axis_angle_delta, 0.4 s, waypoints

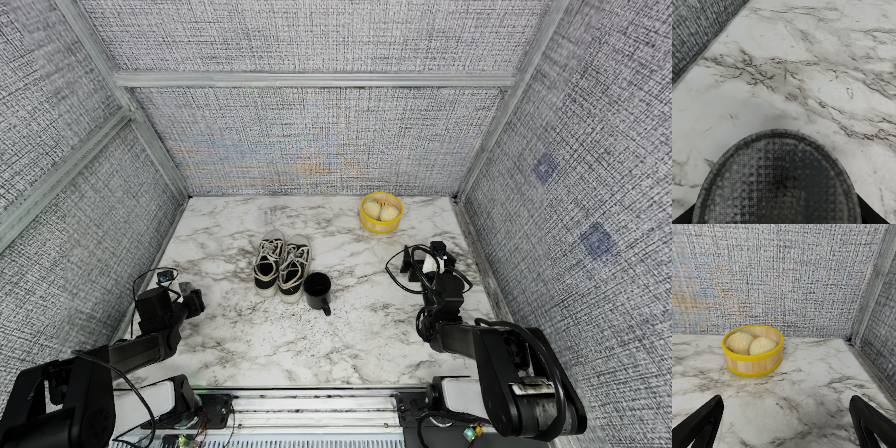R 365 -308 168, 100 -3 -7, -2 -100 3, 91. L 286 401 41, 75 25 -61, 32 -95 1, 66. Camera -59 -53 800, 64 -1 -77, -1 -100 0

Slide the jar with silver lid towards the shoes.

right position: 0.0 0.0 0.0
left position: 1.1 -4.7 0.9; rotation: 0.12 -0.20 -0.97 9.6; gripper: 6.0
